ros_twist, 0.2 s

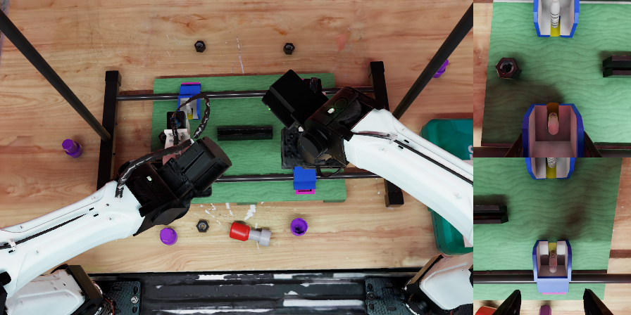R 246 -104 103, 17 1 -99, -1 -100 -1, 57. L 239 119 64, 53 1 -85, 3 -100 1, 42. Camera -7 3 846, 32 3 -95, -1 -100 -3

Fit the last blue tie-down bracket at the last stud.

right_twist: {linear: {x: 0.000, y: 0.000, z: 0.000}, angular: {x: 0.00, y: 0.00, z: 0.00}}
right_gripper: {position: 0.057}
left_twist: {linear: {x: 0.036, y: 0.003, z: -0.015}, angular: {x: 0.03, y: 0.42, z: 0.06}}
left_gripper: {position: 0.029}
